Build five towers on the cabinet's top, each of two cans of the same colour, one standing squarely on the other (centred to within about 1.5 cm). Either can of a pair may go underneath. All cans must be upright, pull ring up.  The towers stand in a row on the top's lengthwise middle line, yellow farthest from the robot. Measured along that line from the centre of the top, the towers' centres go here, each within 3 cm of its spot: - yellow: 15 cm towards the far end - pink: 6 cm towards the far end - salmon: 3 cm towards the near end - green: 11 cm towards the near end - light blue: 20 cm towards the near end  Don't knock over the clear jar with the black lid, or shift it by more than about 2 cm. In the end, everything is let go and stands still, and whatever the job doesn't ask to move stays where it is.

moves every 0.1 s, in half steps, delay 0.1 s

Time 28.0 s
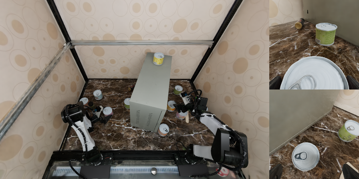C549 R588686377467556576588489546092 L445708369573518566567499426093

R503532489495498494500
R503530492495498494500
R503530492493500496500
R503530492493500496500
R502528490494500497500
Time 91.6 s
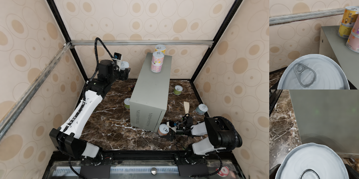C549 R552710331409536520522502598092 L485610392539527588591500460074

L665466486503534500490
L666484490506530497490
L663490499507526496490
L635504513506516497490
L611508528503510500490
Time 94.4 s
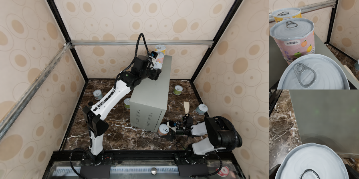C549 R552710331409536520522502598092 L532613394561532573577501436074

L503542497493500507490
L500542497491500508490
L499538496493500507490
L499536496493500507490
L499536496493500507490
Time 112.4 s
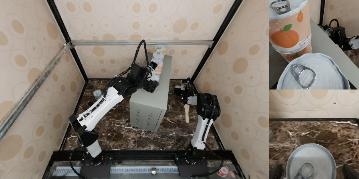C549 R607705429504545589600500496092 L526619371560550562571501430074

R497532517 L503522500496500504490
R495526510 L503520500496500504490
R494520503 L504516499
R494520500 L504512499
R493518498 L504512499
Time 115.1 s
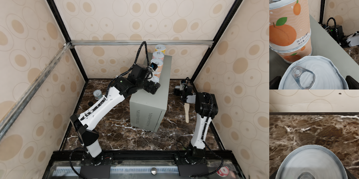C549 R607709430501552586600501497075 L527621372560551562571501430092

R478266450520500498490 L445414458513498485500
R470266438521498499490 L410422436513496485500
R464292427517498501490 L373456457506484489500
R465316415513500502490 L353490498499470493500
R464332408508500503490 L357526549492460497500
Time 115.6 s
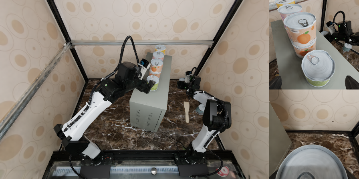C549 R602672421500546589600501500075 L513607365561539568574500433092

R465332404508500503490 L371558573484458501500
R461326402511498503490 L382570582483460499500
R458312402514498503490 L384564581487460498500
R448308400517496503490 L387564572490462498500
R440312397518494505490 L390566567490464498500
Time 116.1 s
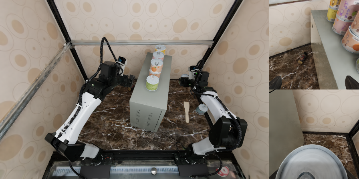C549 R594647404496546589600502503075 L485616381538544581591497459092

R427328393517492503490 L390580564489464500500
R423344391514490503490 L392590563486464502500
R415356391513488505490 L396602564484464504500
R413362392513486505490 L397612566483464505500
R408368392512484508490 L394624566480464505500
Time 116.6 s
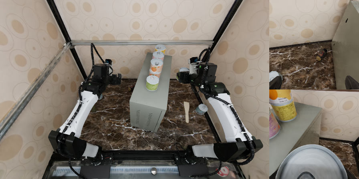C549 R576619388485541590599502516075 L462630393517549585598495483092

R406374393512482508490 L390626564480462505500
R399386400512480508490 L389624560483462505500
R393400414510480507490 L389624557484464504500
R379432446507482507490 L388626553487464504500
R369458474505484506490 L386626551487464504500
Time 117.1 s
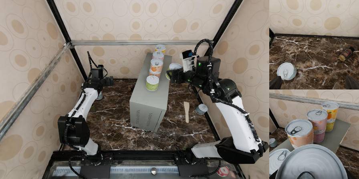C549 R549597369463536586592503538075 L441653406497559581600497506092

R389488507503494503490 L386628548489464502500
R411496531503500503490 L388626547489464502500
R458494534503508503490 L395620537490466501500
R489486526504510504490 L404612529490470501500
R511468509508510509490 L429596509486476502500
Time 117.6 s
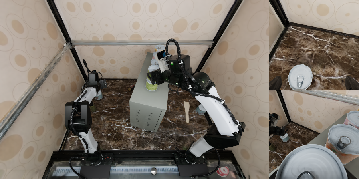C549 R525603371456543579587500548074 L420676416481564575596498526092

R518456499511508512490 L449584493480482502500
R520450498512508513490 L472558485483488502500
R519450496512508513490 L482538487487492501500
R517450498512508513490 L485526487490492501500
R517452498512508513490 L488526487490492501500
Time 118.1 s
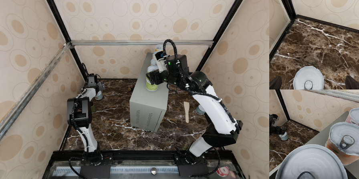C549 R525604372457545578588500548074 L414685417476567570595500533092

R516456499511508512490 L488526487490494501500
R511462498510506510490 L488526487490494501500
R510466496510504510490 L489526488490496501500
R507474496507502507490 L492524488492496500500
R504484496504500504490 L496518490492498500500
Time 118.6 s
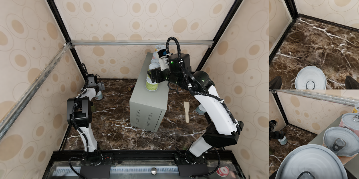C549 R526600372459540582590502545074 L413687416474567569594501535092

R501496499 L500510492494498500500
R497504500 L500506494
R496506501 L502504496
R496506501
R496506501
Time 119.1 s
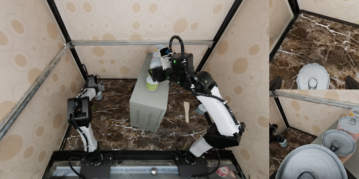C549 R527598372458538583590503544074 L412689415473569567593502536092

R496506501
R496506501
R496506501
R497506500
R499506501
R499506501
R496506501
R496506501
R497506500
R497504500
R497504500
R496512501 L500506500
R494518500497498497490 L500518500
R493526501495500494490 L499536499
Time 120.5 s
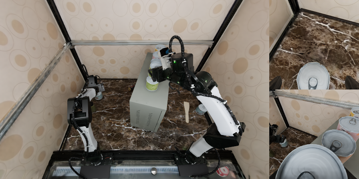C549 R527598372458538582590502544074 L412690414473570566593502536092

R493528501495500494490 L497546500
R493530501495500494490 L497556506
R493538501493500493490 L497558511
R493534501493500493490 L497554517507502499500
R494524500495500494490 L496548520508502500500
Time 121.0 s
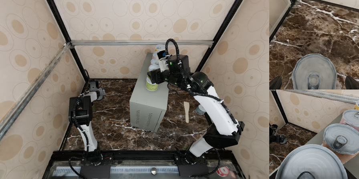C549 R526603372459543581590501544074 L412702412473572564593503536092

R496518498 L496540520508502500500
R494520500 L496532520508502500500
R494522500496500496490 L497520517508502500500
R496518498 L498512515508502500500
R496512498 L497504514508502500500
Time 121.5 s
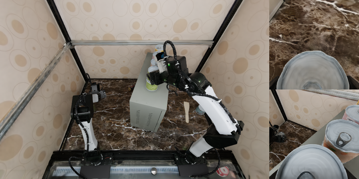C549 R526606372460545580590500545074 L412710413473572564593503536092

R496512498 L498500513506502500500
R496506498 L498498510
R497504497 L497500508
R497504497 L497500508
R499504499 L497500508
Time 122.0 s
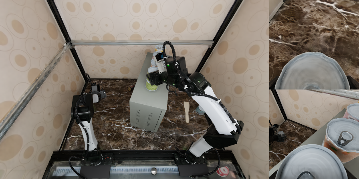C549 R526607372460546579589500545074 L412711413473571565593502536092

L498500507
L498498507
R504498499 L501496507
R504498499 L501496504
R504498499 L501496504
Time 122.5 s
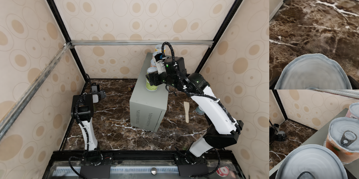C549 R525607372460546579589500545074 L412711414473570566593502536092

R504498499 L501496504
R504498499 L500496503
R504498499 L500496503
R504498499 L500496503
R503498497 L500496503
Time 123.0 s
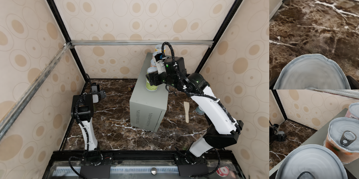C549 R525607373460546580589500545074 L412711414474570566593502536092

R503498497 L500496503
R503498497
R503498497
R503498497
hold
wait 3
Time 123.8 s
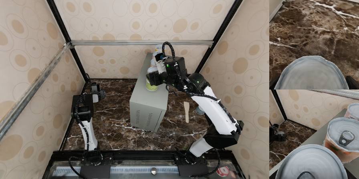C549 R525607372460546580590500545074 L412711414474570566594502535092

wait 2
R499508501497500497490 L499500499500500500469
R497516503 L500500497500500500469
R497516503496500496519 L499500499500500500484
R497514503497500497519 L501498499500500500488
R497508503499500499514 L500490500500500500488
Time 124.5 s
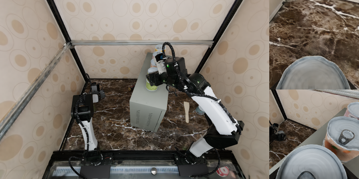C549 R526607372461546580590500544085 L412710415474570567594502535074

R497502503 L500484503500500500488
R497498500500500500500 L503452509
R497490500500498500500 L507424513
R502472490504498504500 L524378505504506502490
R506450478508498509500 L541336500511512500490
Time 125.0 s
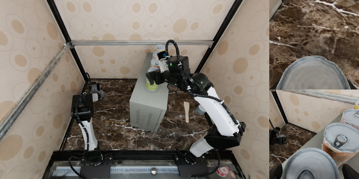C549 R526602371459541582590502544092 L412710414474573563594503535074

R526452446508500509500 L561298487518518502490
R545460420507502507500 L581280482524524502490
R579496435504518510500 L594286472524528502490
R602532468500532508500 L598306458518530502490
R607576515493546507500 L595322447514530501490
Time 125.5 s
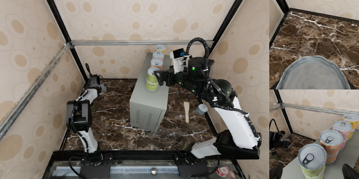C549 R536589358457527586590508543092 L424682410481571568597502524074

R600592546488550505500 L594330440514532501490
R597604560486552505500 L596328433514532501490
R594606557484552504500 L597326429516534499490
R596604550486550505500 L599326424517534498490
R597602546487550504500 L596330419517536498490
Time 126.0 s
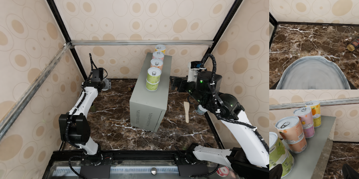C549 R560604361485529595598514511092 L442656400495569573600502505074

R598606543487550504500 L595338411517536498490
R596608542487550504500 L594344407514538498490
R593614542487550504500 L596350400514540498490
R593616539488550505500 L596354394514540495490
R592618537490550504500 L602368389514544495490
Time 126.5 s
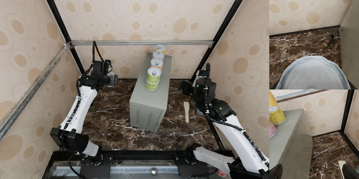C549 R581622367516533593596518477092 L461630386513565575598502481074

R591620536491552503500 L605376383513546493490
R592622534491552503500 L612394382512550495490
R594626533493554501500 L617410383510552493490
R595636535491554503500 L628438391509552495490
R594644530491554503500 L637460403507552493490
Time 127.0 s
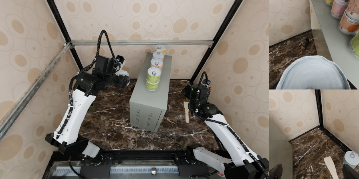C549 R599643372544536582582520447092 L485610366538560570587502451074

R597646525494554503500 L647474423509548492490
R598644521496554501500 L652474438512544486490
R600644514496552501500 L636478467513534485490
R599644509499552501500 L619478490513524482490
R592636502497546500500 L573490505507512490490
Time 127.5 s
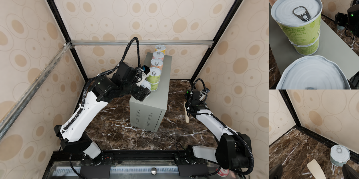C549 R617669376568539562559521422092 L514613350558563552566501425074

R582628497497542500500 L539502504500504497490
R563608485489532500500 L517488501
R545596475479526501500 L507472493506502492490
R527572470477516499500 L503460492509500489490
R515558472477510499500 L504458493509500486490
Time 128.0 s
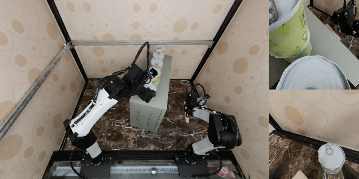C549 R629686377579540547541522412092 L520619351556567548564501423074

R511550476479506498500 L504458493509500486490
R511550476479506498500 L503460494509500489490
R511550476477506499500 L502462496509500489490
R509552475477506499500 L501466499509500489490
R508546476477504499500 L500478500506498492490
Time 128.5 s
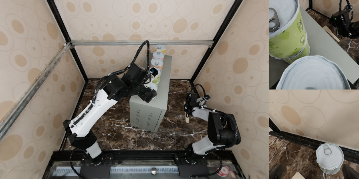C549 R630687377580540545539521410092 L520616350558565548563501422074

R504532480483502499500 L499484501504498493490
R502516487489502500500 L497488500
R500508494 L497494500
R500504497
L501510501
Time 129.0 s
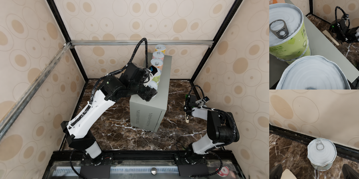C549 R631692373581544539538513408092 L520613350561561551563501423074

R500496503 L501510501
R500496503 L501506501
R498496504
R500496503
R498496504
R498496504
R500496503
R500496503
R500496503
R500496503
R500496503
R500496503
R500496503
R507506504 L501508499499500501490
R514514503497502500500 L503514497497500503490
R528532504493506501500 L504524496496500507490
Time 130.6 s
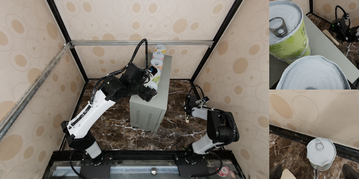C549 R631693373581544539537513408092 L520614350560562550564501423074

R538546503489508502500 L507532496494500508490
R542552507487508501500 L507542496493502510490
R542552510489508502500 L504550499490500512490
R539552516489506502500 L503548500490500512490
R540550517489506502500 L503540500493500510490
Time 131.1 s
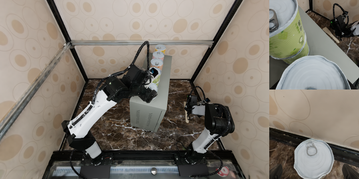C549 R639702374584547529530505405092 L521616350559564549563501423074

R533546515490506504500 L503542500491500511490
R528540512490504504500 L503544500491500511490
R518530508493502504500 L501536499493500510490
R513526502493500504500 L501538499493500510490
R506520497493498504500 L501534499493500510490
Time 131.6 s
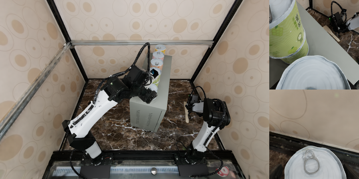C549 R646708376585548522524501403092 L521618350558566548563501423074

R500516497494498503500 L501532499494500508490
R499514499496496504500 L501530499494500508490
R499514499496496504500 L501530499494500508490
R499514499496496504500 L501524499496500507490
R499514499496496504500 L501518499496500504490
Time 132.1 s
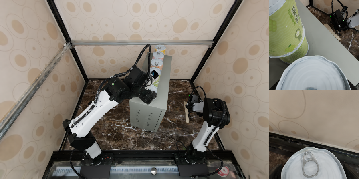C549 R646709376585548521524500403092 L521621350557567548563501423074

R497514500496496504500 L501514499
R497512500 L499508499
R497508500
R499504499
hold
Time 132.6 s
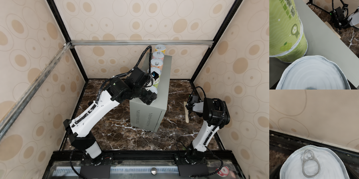C549 R646710376584550521525499403092 L521622350555569547564501423074

hold
hold
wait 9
R500498500500502500470 L500506500499502501490
R500498500500502500470 L500514500498502504490
R500498500500500500483 L500514500498502504520
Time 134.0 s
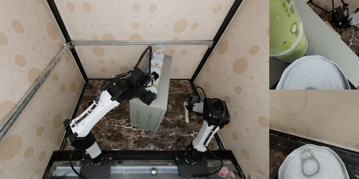C549 R646711376584550521526499403077 L521623350555569546564501423074

R500496500500500500487 L501512499498502504520
R497486500500500500487 L500504500499500501514
R493476501500500500487 L499496499500500500500
R480442499 L499488499501500499500
R470410498501496499490 L499480499504502496500
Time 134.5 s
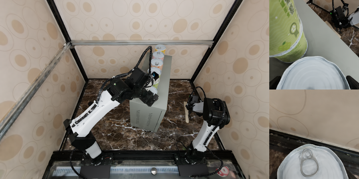C549 R646711375583551521525498403075 L521623350555569546564501423092

R449368498504490496490 L496456496507502490500
R435332509514482495490 L493438493512500486500
R419318507517476492490 L477420481513500482500
R414318501517472492490 L462418467513500482500
R410330494514468492490 L438428451513500482500
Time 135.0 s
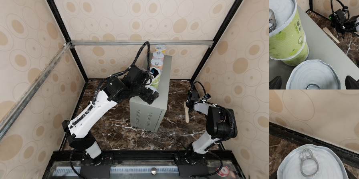C549 R634690374580552530536497407075 L521615349560563550564501423092

R407336488512466492490 L421438442513498482500
R406338484510462493490 L417448452518494478500
R403336481510460493490 L425454472522490474500
R403336475512456495490 L430466492525486474500
R401338472513454496490 L429474506525480474500
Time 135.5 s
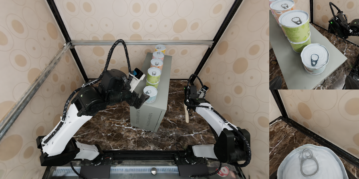C549 R614664372570549552559500420075 L506604339567547557565500424092

R401344467513450496490 L423478509526478475500
R401348464514448498490 L421476506526476475500
R402354460513448499490 L425478502525478480500
R405358457514448501490 L433480502522480482500
R407362456513446502490 L450506502512484495500
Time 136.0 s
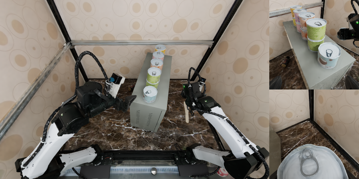C549 R593639366548546574583502445075 L490601337565528571574500432092

R408370454514446503490 L465532503500488506500
R410374453513446505490 L481532506497492508500
R407380453514446506490 L491528511494494508500
R405386454514446506490 L497524511494496508500
R401398458511446506490 L497520508496496507500
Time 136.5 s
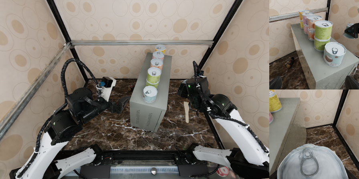C549 R573617358518543588598504479075 L483602336562523575577499436092

R394408462510444505490 L498520507496496507500
R388410462510444507490 L498520507496496507500
R381412460510444510490 L498518507496498507500
R371414459511444512490 L500516506496498507500
R361422462509446513490 L501514504497500506500
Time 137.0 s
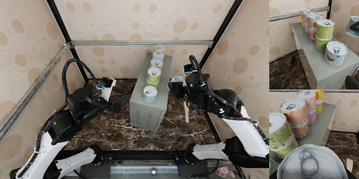C549 R551604351484543589599504515075 L483603336561525575578500437092

R353430468508448512490 L501508501
R367450490507458510490
R384464507505468512490
R427478513505480509490
R456474511504486510490
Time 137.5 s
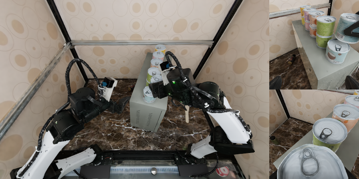C549 R525602349463547580591501541075 L483605337560527575578501437092

R481458504508490514490
R494446500511494520490
R499444499512496519490
R499446499511498520490
R499444499512498522490
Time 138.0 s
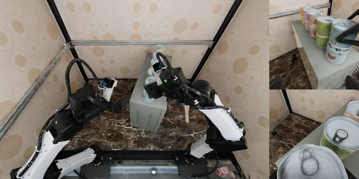C549 R521605350461551577589499545075 L483605337560527575578501437092

R499446499512498522490
R497450500512498519490
R500452500511498517490
R501458499509500516490
R504468499507500513490
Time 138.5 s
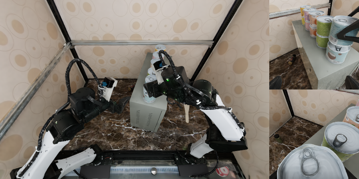C549 R520601350458547578589502546075 L483605337560527575578501437092

R504484499504500507490
hold
R496508501
R494514503
R494516503497500494490
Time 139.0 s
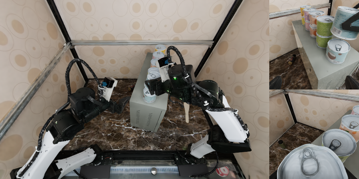C549 R521597349456541580588506546075 L483605337560527575578501437092

R494514503
R494514503
R494512503
R494512503
R496510501
R496508501
R499508501
R499506501
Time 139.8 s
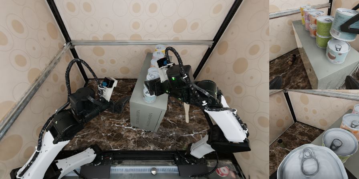C549 R521598350456542579589506546075 L483605337560527575578501437092

hold
hold
hold
hold
hold
